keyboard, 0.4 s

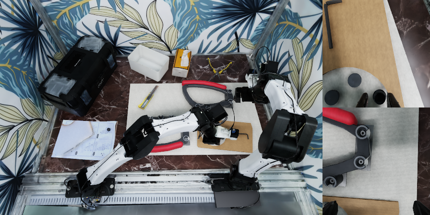R 390 758 474, 0 95 32, 100 1 -1, 92. L 261 856 305, 54 83 -16, -27 -1 -96, 25. Camera 887, -1 87 49, 100 1 0

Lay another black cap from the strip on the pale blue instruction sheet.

L> x1
